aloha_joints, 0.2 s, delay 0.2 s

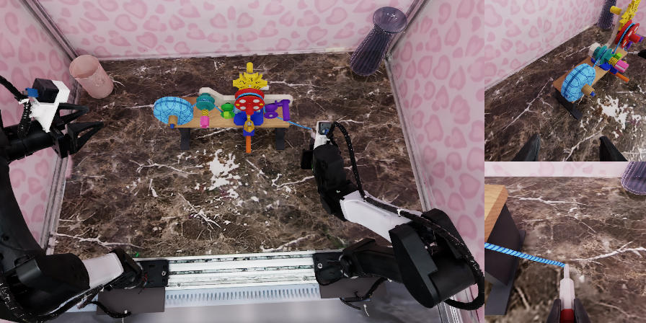R joints 21 80 22 28 22 10, 351 -235 84, 87 -5 -49, -4 -100 2, 12. L joints 29 83 89 -73 60 63, 321 312 328, 59 -67 -46, -75 -66 1, 50. Camera 5 -2 879, 34 -1 -94, -4 -100 0
[0.514, 1.444, 1.560, -1.281, 1.044, 1.103, 0.55, 0.371, 1.390, 0.378, 0.489, 0.380, 0.181, 0.13]

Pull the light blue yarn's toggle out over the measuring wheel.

[0.514, 1.444, 1.560, -1.281, 1.044, 1.103, 0.55, 0.486, 1.601, 0.373, 0.682, 0.470, 0.271, 0.00]
